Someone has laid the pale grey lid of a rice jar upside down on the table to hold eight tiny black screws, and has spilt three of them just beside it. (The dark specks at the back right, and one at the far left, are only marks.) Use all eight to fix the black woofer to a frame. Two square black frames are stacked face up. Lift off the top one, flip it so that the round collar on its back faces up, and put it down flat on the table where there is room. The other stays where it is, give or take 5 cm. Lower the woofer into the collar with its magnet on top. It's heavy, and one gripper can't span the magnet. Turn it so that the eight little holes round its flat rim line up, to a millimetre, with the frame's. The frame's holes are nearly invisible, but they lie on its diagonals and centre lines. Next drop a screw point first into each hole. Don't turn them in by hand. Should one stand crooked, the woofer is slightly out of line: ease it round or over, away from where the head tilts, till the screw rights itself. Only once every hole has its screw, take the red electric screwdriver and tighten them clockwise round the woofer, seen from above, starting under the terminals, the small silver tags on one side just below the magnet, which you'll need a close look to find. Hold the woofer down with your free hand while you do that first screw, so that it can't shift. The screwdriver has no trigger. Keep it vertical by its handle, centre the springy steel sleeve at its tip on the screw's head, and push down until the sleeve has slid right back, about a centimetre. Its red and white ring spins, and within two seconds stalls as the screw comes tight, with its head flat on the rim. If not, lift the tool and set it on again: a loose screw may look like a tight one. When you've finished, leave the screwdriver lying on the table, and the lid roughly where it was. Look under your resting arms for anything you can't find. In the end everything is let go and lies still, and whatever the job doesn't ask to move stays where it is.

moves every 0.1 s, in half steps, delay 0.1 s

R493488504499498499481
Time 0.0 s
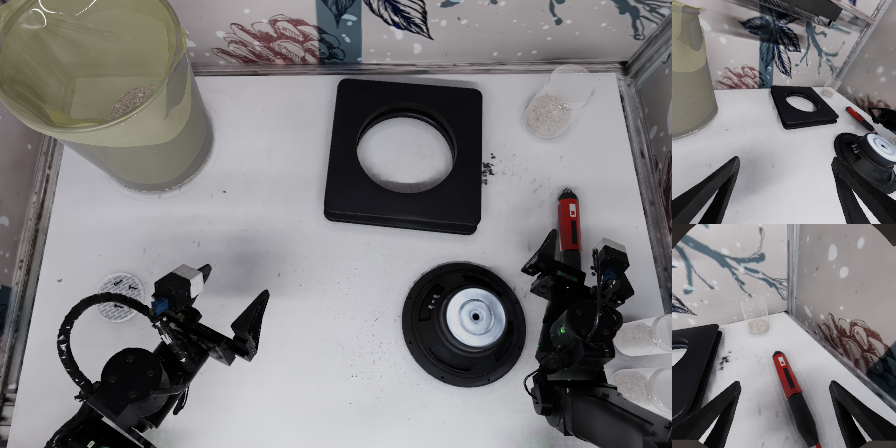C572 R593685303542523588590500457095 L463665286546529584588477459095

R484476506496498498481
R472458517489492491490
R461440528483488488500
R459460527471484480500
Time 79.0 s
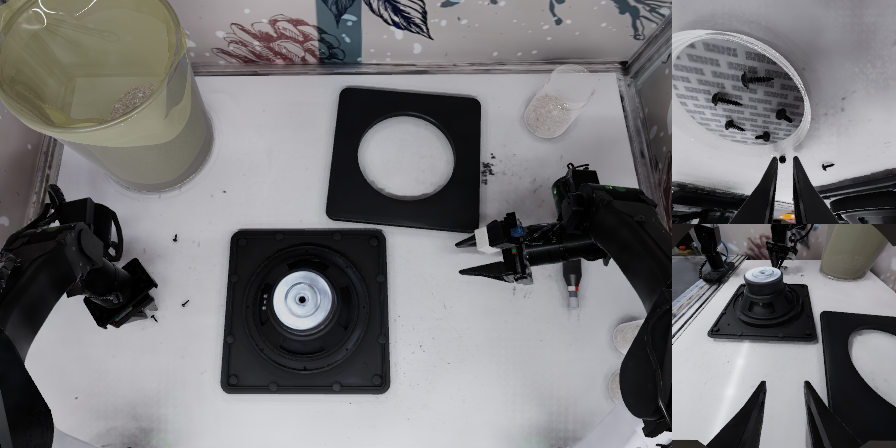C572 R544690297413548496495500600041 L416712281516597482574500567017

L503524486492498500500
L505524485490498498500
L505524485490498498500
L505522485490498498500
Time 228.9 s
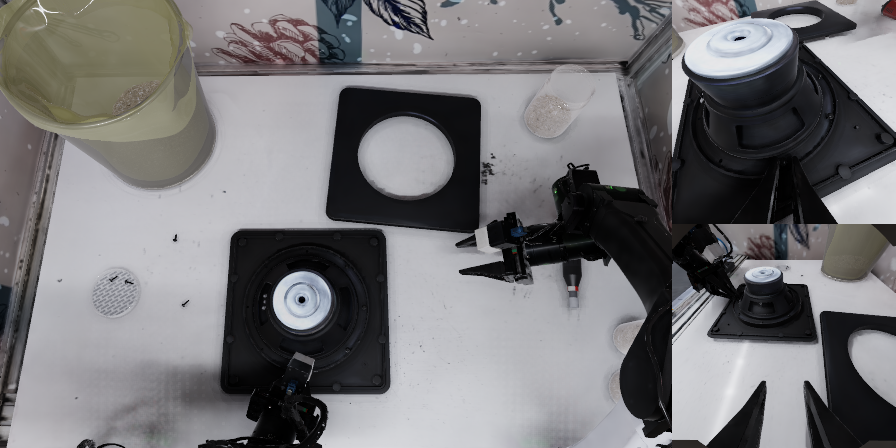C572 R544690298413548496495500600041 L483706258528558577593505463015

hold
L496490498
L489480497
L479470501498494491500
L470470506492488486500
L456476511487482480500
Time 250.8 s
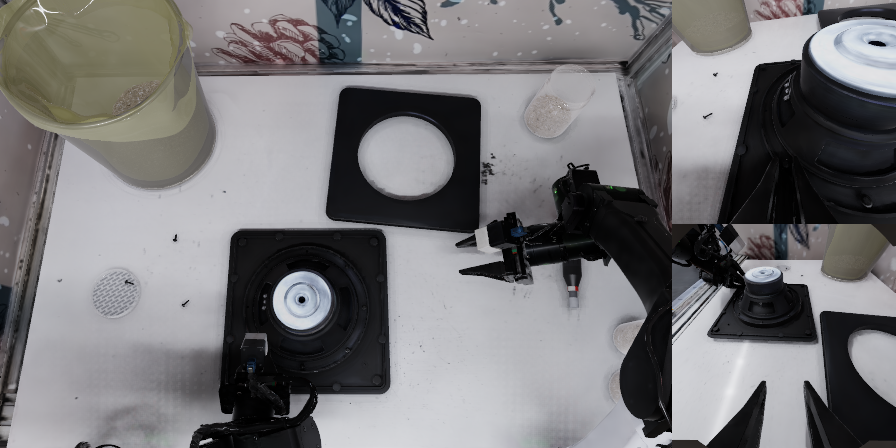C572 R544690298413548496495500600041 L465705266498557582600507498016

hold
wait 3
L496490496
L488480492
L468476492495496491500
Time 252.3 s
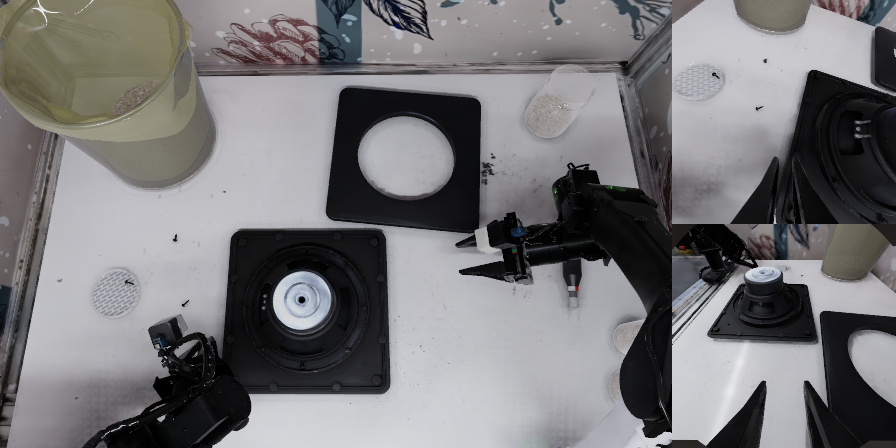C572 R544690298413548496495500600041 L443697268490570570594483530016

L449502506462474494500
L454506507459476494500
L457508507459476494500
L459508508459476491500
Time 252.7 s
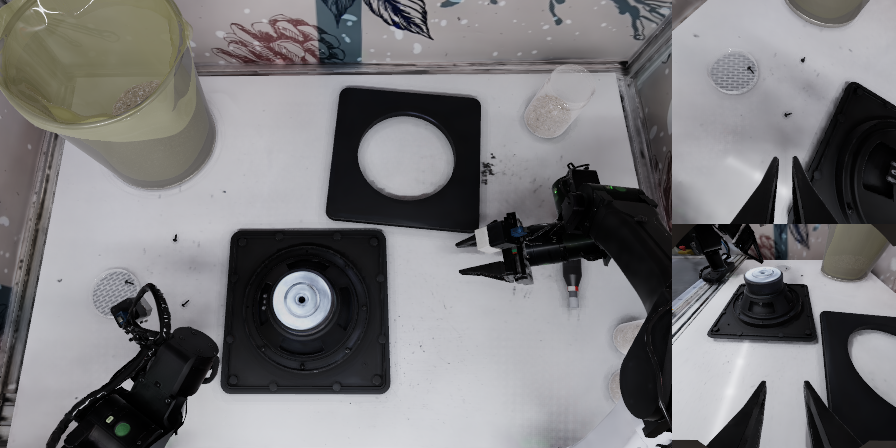C572 R544690298413548496495500600041 L433696271480582553584486552016

L461506511461476487500
L463506513464476484500
L464506514464476482500
L467510514464476479500
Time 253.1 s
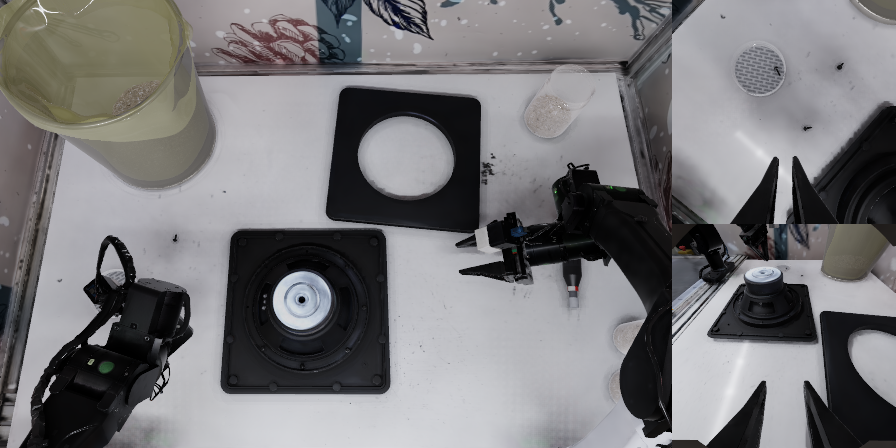C572 R544690298413548496495500600041 L425697274477592532572493569016

L468510516464476476500
L470510517466476475500
L471510519467476470500
L471512521469476466500
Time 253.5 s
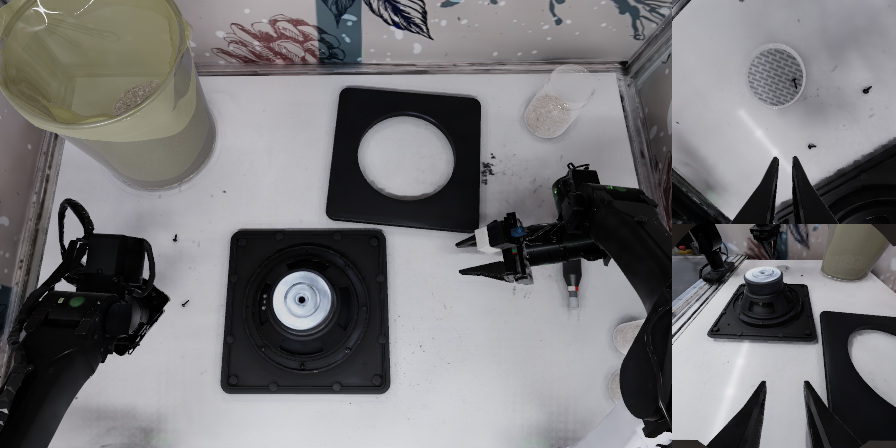C572 R544690298413548496495500600041 L417698280485598511555499583016

L471512521470476465500
L472514526472478461500
L476514527473478459500
L479516527477482461500
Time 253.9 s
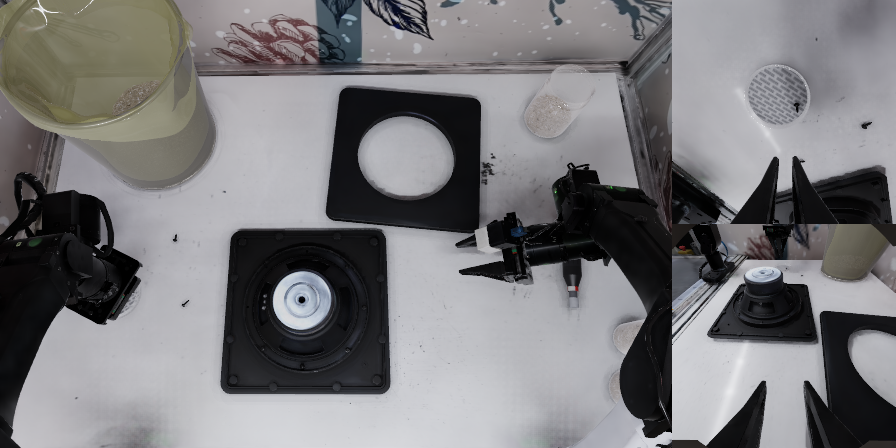C572 R544690298413548496495500600041 L410699287499600500542500591016

L485514522482486465500
L491512514484490468500
L495510507487494474500
L501508499489498480500
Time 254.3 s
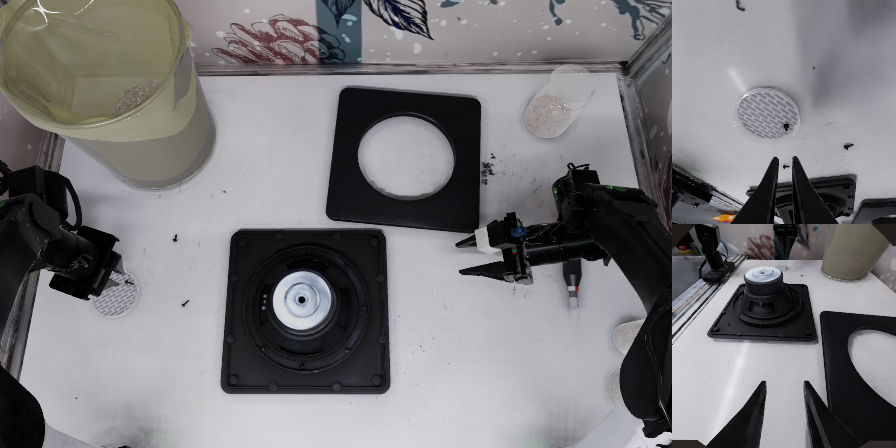C572 R544690298413548496495500600041 L404701294515599494531501595016

L505514493491500484500
L505518490491500487500
L500522492492500488500
L497522494493500490500
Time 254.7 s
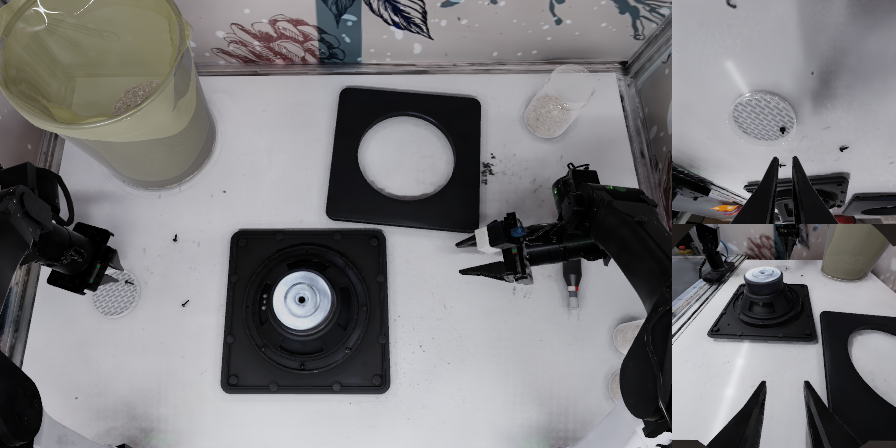C572 R544690298413548496495500600041 L404703295519598492530502595016

L496520496493500490500
L496520498495500491500
L497518497495502491500
L502514493496502493500
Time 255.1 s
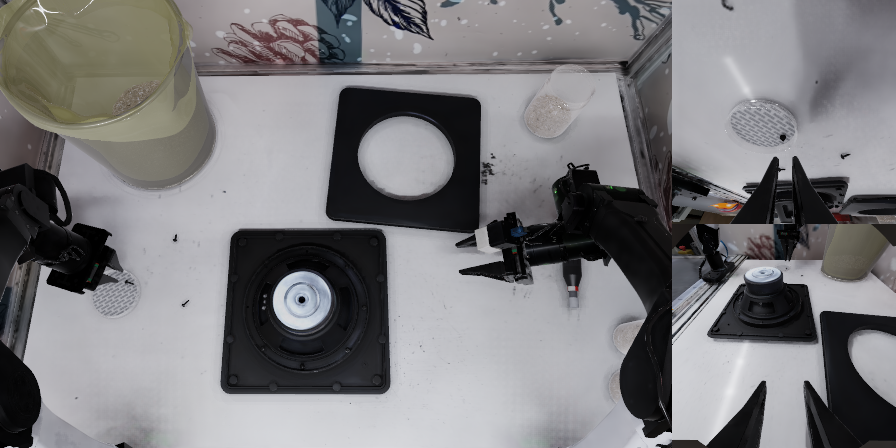C572 R544690298413548496495500600041 L403705295521597491528502596016

L503510494497502494500
L503508494497502494500
L503508494496502496500
L503508494496502496500
L503506494
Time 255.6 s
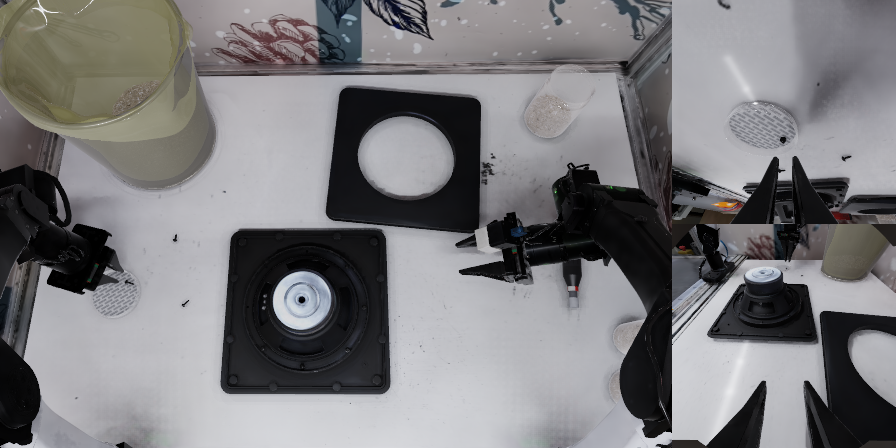C572 R544690298413548496495500600041 L403706295523597491529502596016

L503504494
L502500496
L502500496
hold
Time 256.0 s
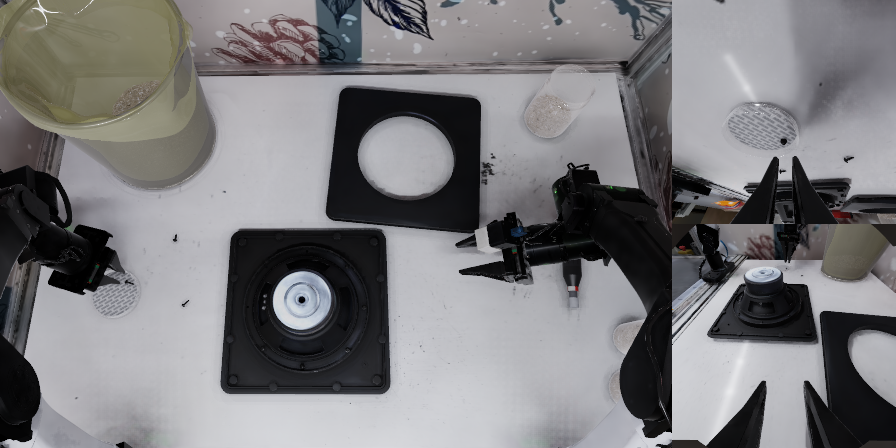C572 R544690298413548496495500600041 L403706295524597490529503596016

L502508496
L502516496500498500500
L503522494
L503528494
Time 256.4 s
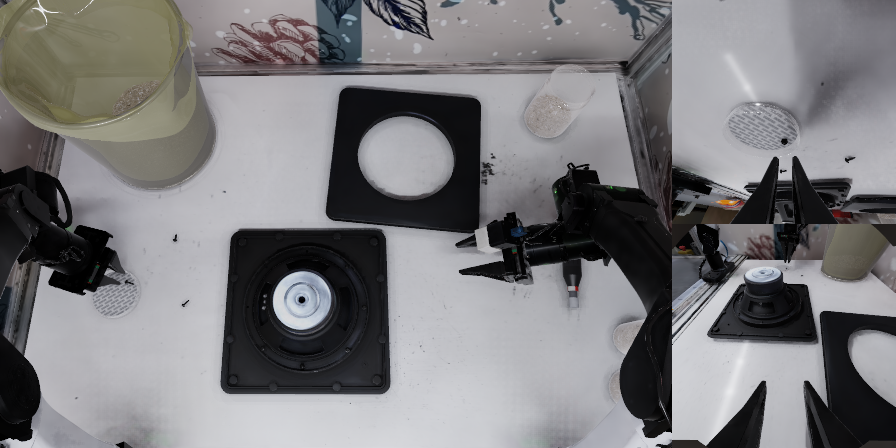C572 R544690298413548496495500600041 L403707294524597490529503596016

L502528496
L501526499
L501524499
L501522499
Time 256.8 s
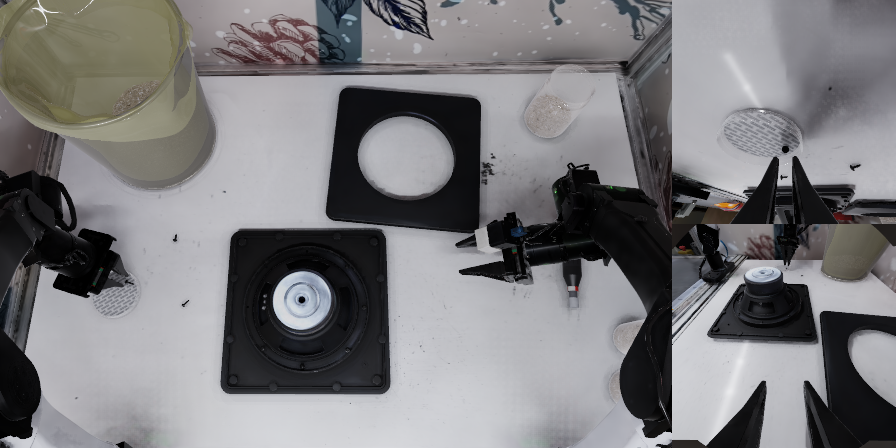C572 R544690298413548496495500600041 L403709294524596490529503596016

L501522499
L501524499
L502520496
L502516496
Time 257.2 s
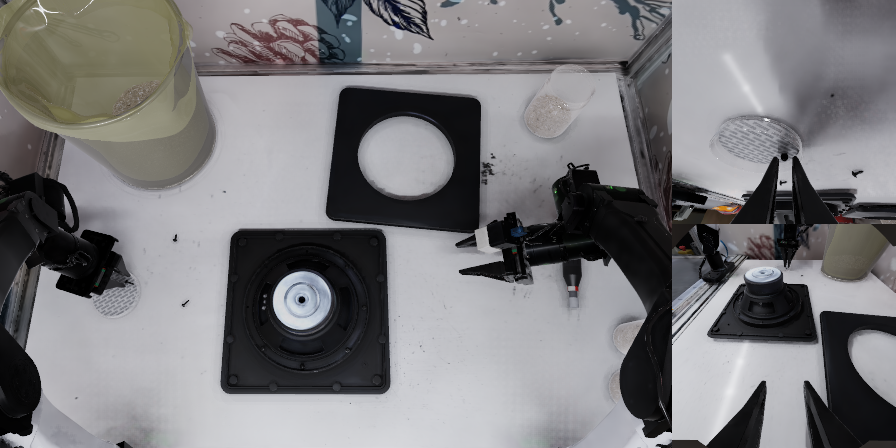C572 R544690298413548496495500600041 L403711294524597490529503596016

L502510496
L502510496
L502510496
L502510496
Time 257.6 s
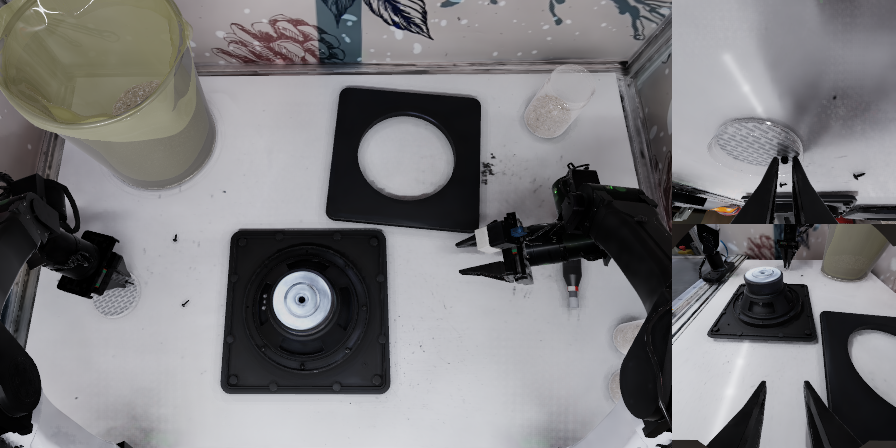C572 R544690298413548496495500600041 L403712294524597490529503596016

L502506496
L500504500
hold
hold
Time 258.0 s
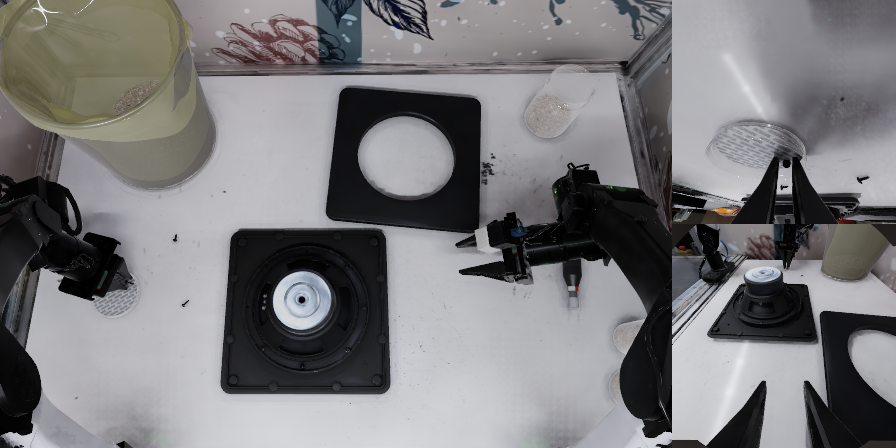C572 R544690298413548496495500600041 L403713293524596490529503596016

L500500500500498500485
L500500500500498500485
L500500497499498501494
L500500497499498501494
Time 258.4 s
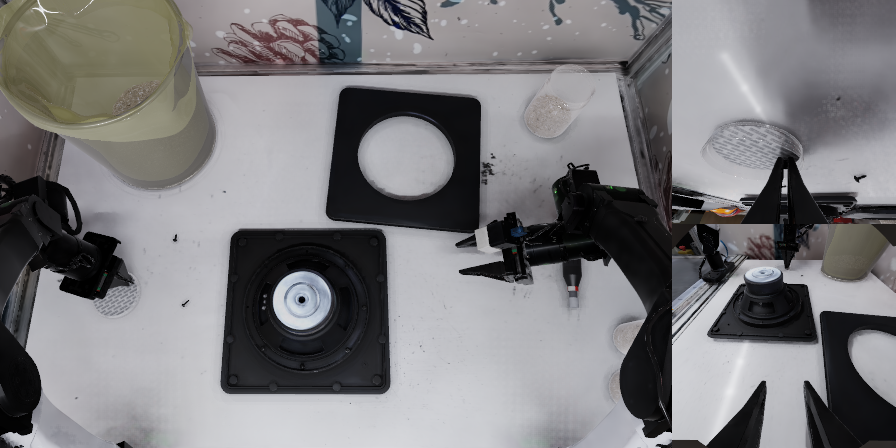C572 R544690298413548496495500600041 L404713294525596491529502596007

L500500497499500501494
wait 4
L502484490
L503468486
L505454490
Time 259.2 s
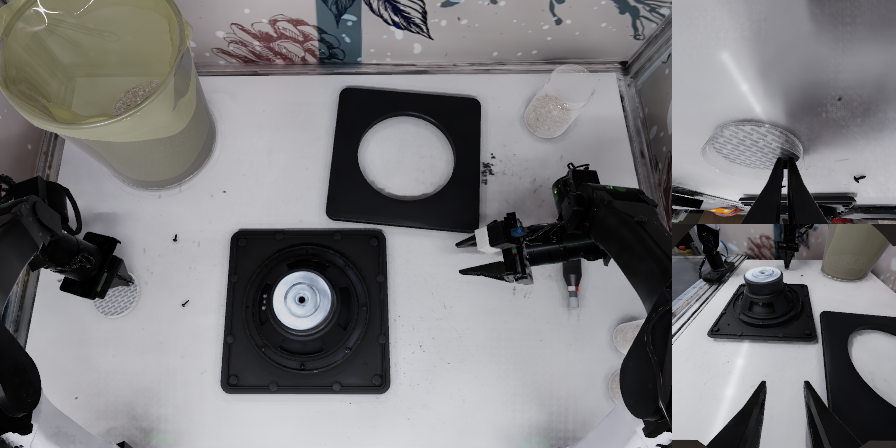C572 R544690298413548496495500600041 L404713293525596490528502596007

L503440500
L505436514510508499494
L507436526521514499494
L520442522530526497494
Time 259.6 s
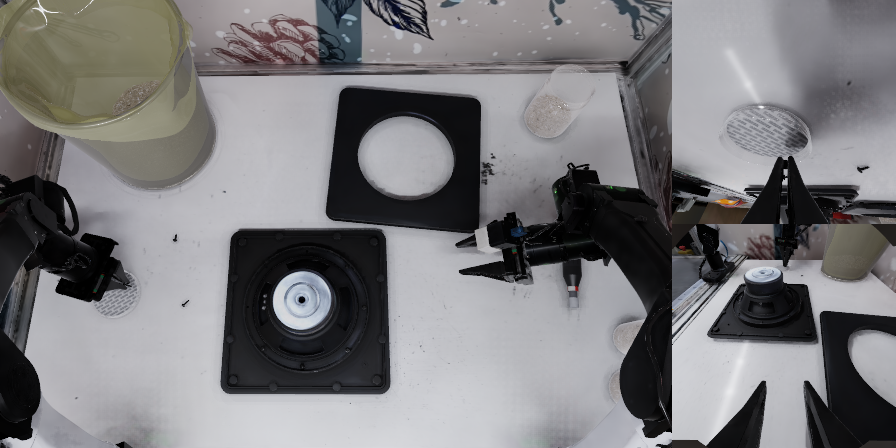C572 R544690298413548496495500600041 L404709292525596488528504596007

L529448517537534496494
L539456510541542495494
L541462512544544495494
L538462517547546495494
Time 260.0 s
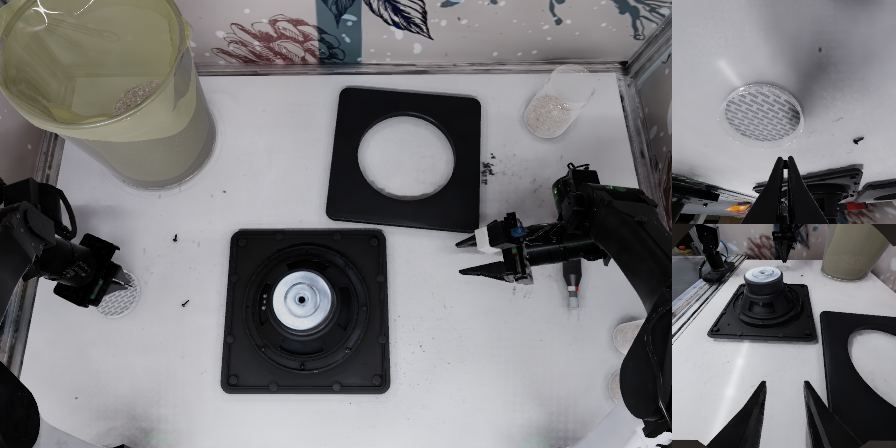C572 R544690298413548496495500600041 L409704290526597497543491590007

L537462520550546495494
L539462521551548496494
L539464521552548498494
L540464523554548499494
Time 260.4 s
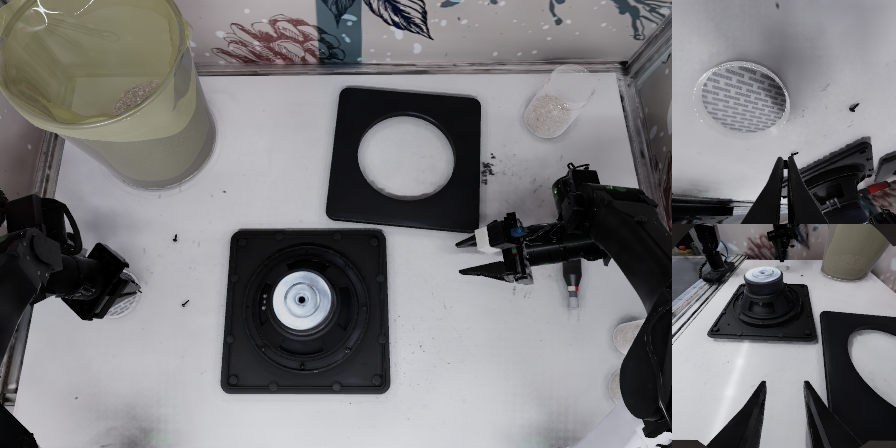C572 R544690298413548496495500600041 L414702288528596508559476577007

L539464524554548499494
L540462526554548499494
L539462527555548501494
L540462526554548502494
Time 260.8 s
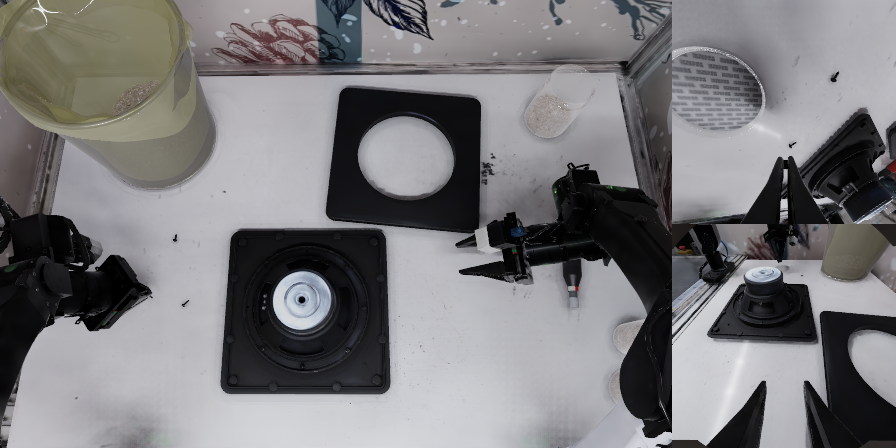C572 R544690298413548496495500600041 L419701287531593519573464559007

L541462524555550504494
L540462526555550504494
L541462524555550504494
L541462524555548504494
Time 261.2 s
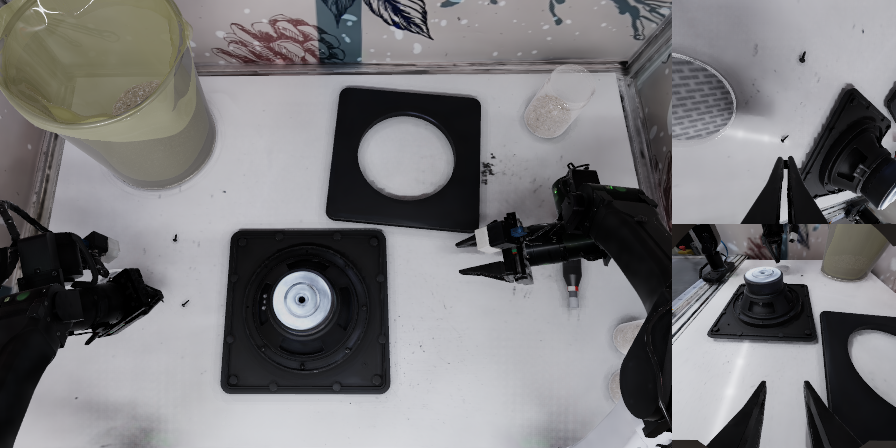C572 R544690298413548496495500600041 L424700285534590527582457539007

L543462523556550505494
L543462523556550505494
L543460526556550505494
L543460526558550504494
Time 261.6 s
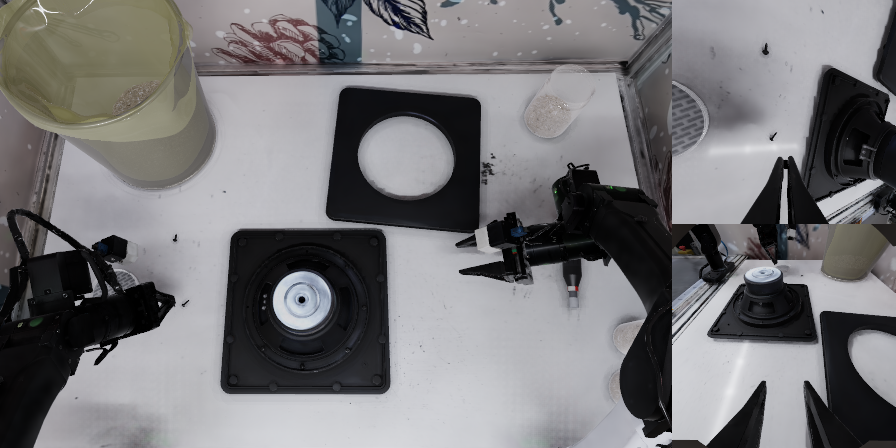C572 R544690298413548496495500600041 L430699284539585535589455510007

L544460524559550505494
L544462522559550505494
L547460522559550505494
L546460523559550505494
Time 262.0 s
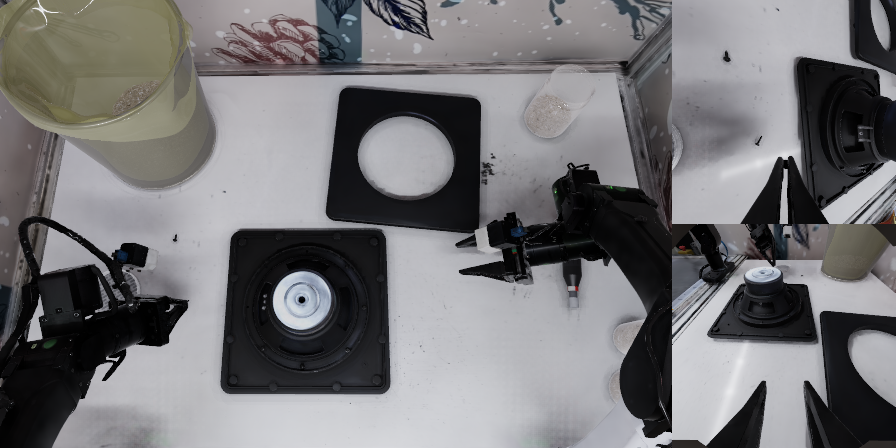C572 R544690298413548496495500600041 L436699282545580541589457485007

L546458523559552505494
L547458522559552505494
L549460520559552505494
L550460516559552505494
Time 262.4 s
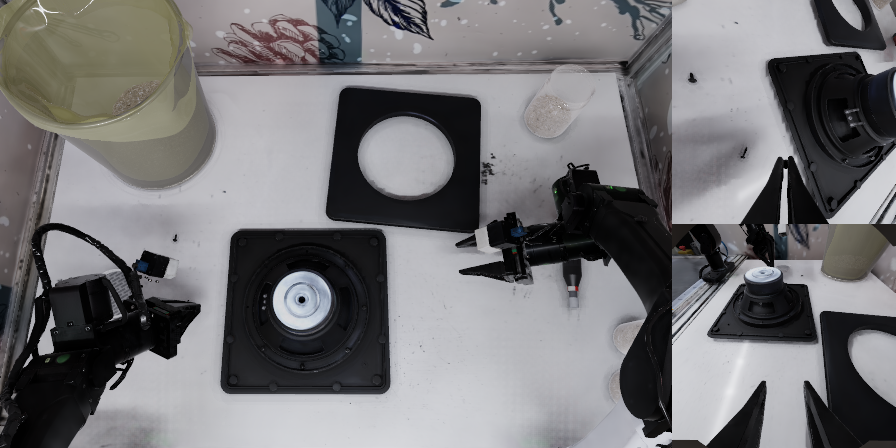C572 R544690298413548496495500600041 L441700281552574543584465459007

L550460516559552505494
L549460518561552504494
L550460516561552504494
L550462519559552502494
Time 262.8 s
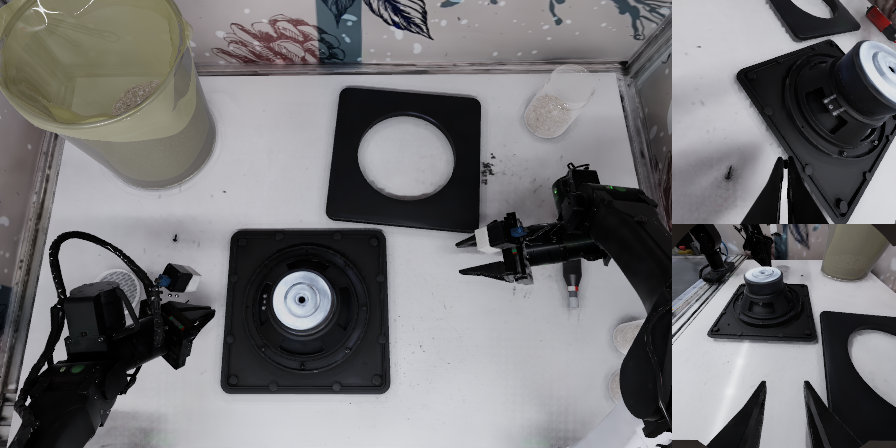C572 R544690298413548496495500600041 L447700279559568543574476437007

L549462520558552501494
L540472520551542499494
L532480517541532497494
L526482514533524497494
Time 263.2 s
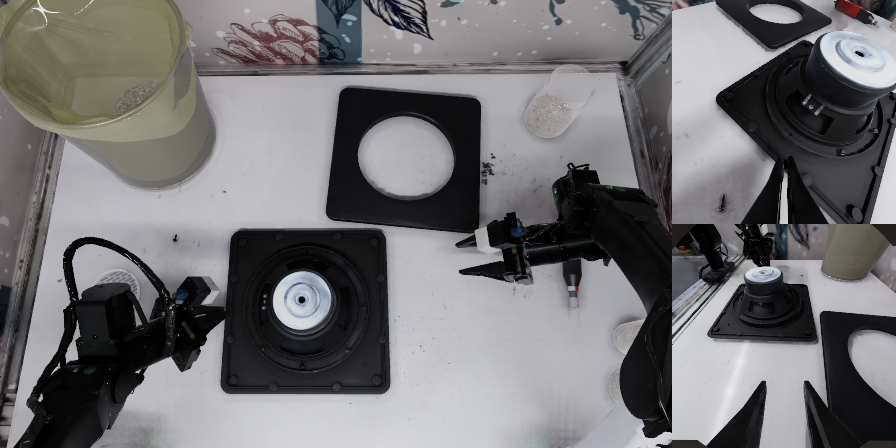C572 R544690298413548496495500600041 L452701279565564542562488423007

L523480516528518495494
L522478518528516495494
L522482515526516495494
L522482515524516494494
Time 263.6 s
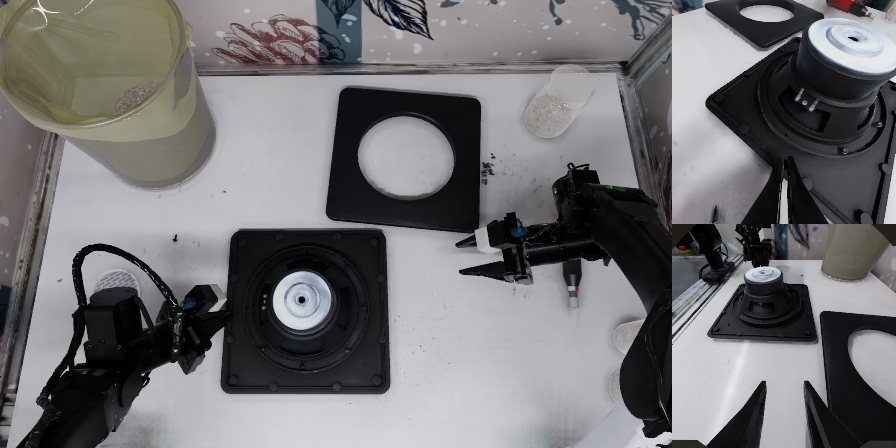C572 R544690298413548496495500600041 L453703278566563542560491420007

L519476518524514494494
L518472519524512494494
L518468519521512494494
L516468518521512494494
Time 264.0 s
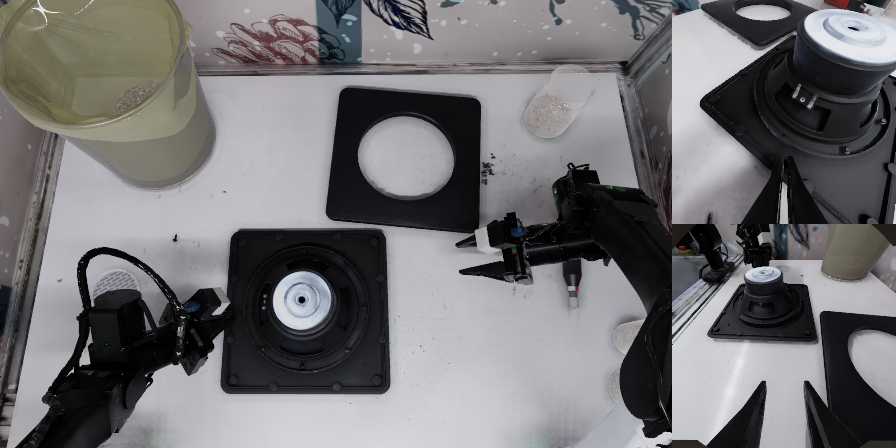C572 R544690298413548496495500600041 L453705278566562542558493419007

L515468516519512494494
L515468516519510494494
L514472515516510494494
L509478513513506496494
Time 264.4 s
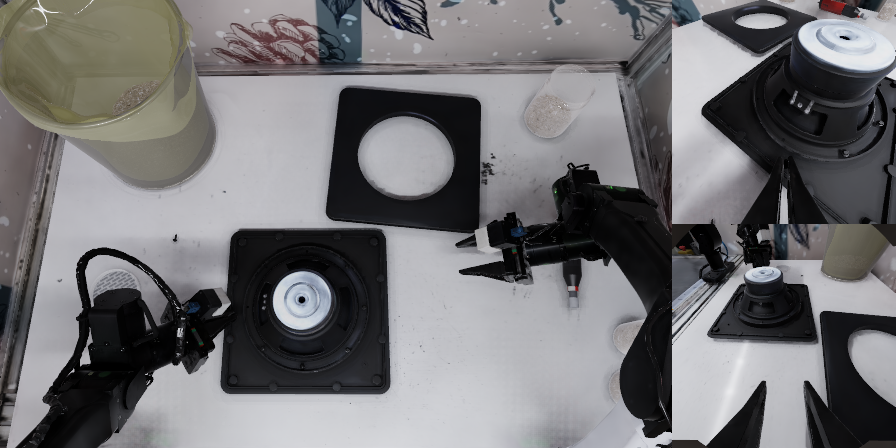C572 R544690298413548496495500600041 L455703279569559543556495417007

L504484510509504498494
L502488509
L501492507
L498496504
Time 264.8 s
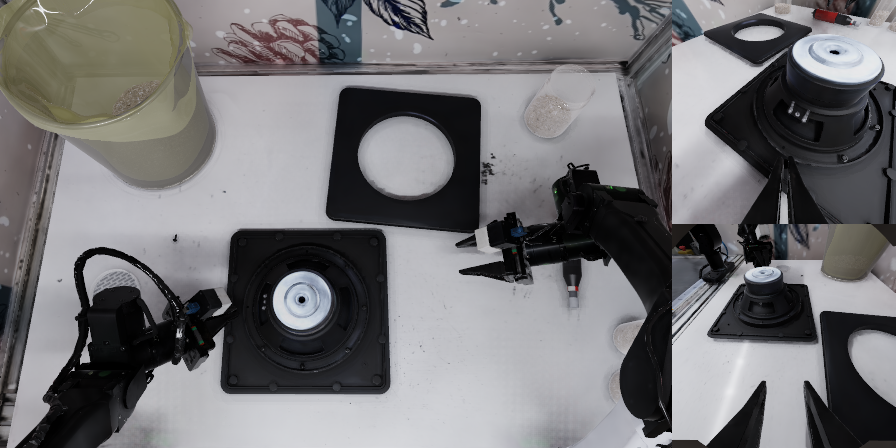C572 R544690298413548496495500600041 L456701280571556543554498416007

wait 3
L501500504
L504500510
L508500512
L511504512
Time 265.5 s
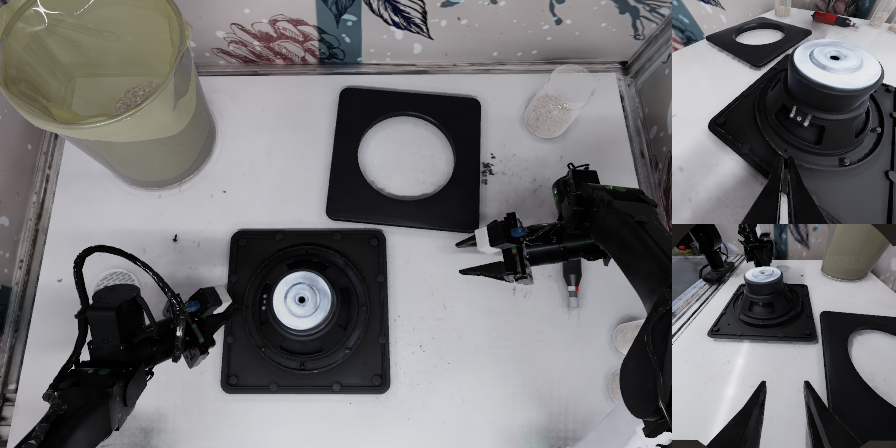C572 R544690298413548496495500600041 L456700281571555544553499415007

L509510510
L507512510496494501494
L505510514497494503494
L506508516497492503494
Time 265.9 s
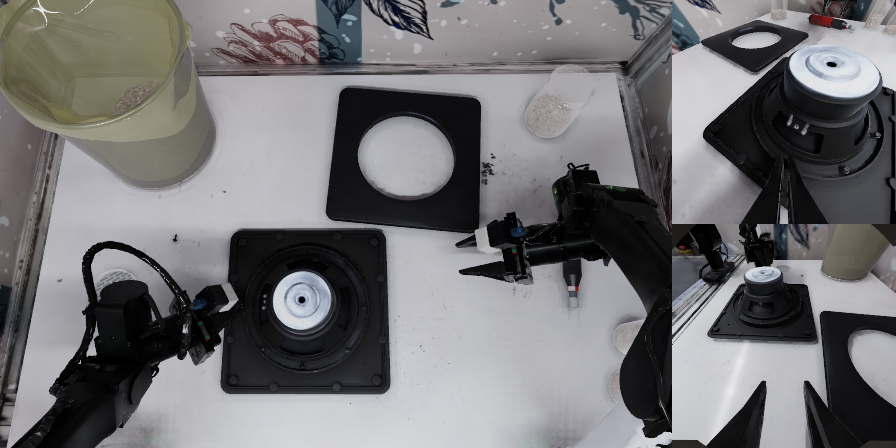C572 R544690298413548496495500600041 L459700281572555542551499414007

L502514511497492503494
L500520506497492503494
L496524504496492504494
L494524500494492503494
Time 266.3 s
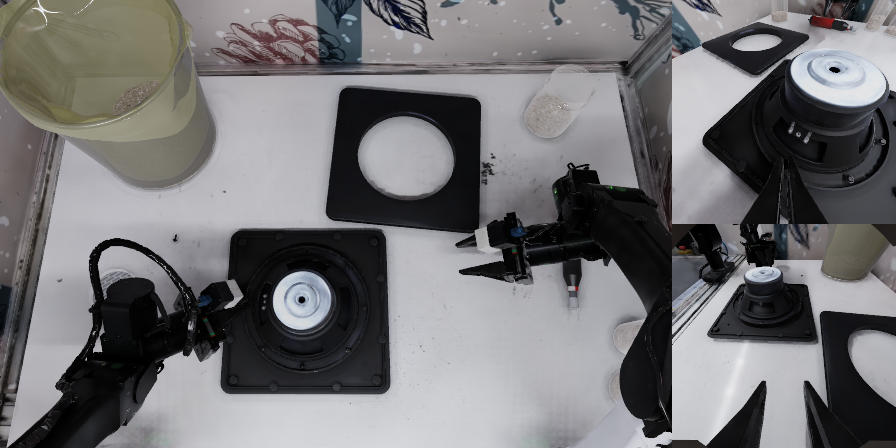C572 R544690298413548496495500600041 L460700283572554543551500414007

L494522497493494504494
L493520495493494504494
L493522493493494504494
L493522493493494504494
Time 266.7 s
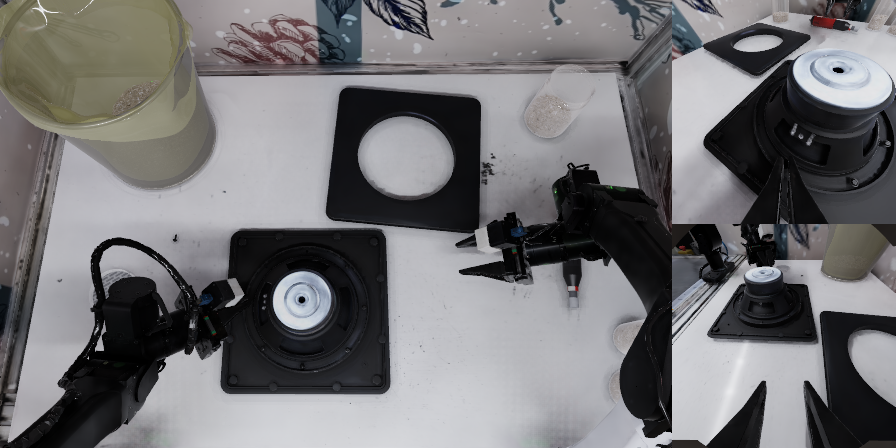C572 R544690298413548496495500600041 L460700284572554544552500414007

L493522493493494504494
L493518493493494501494
L495514494496496501494
L497506497
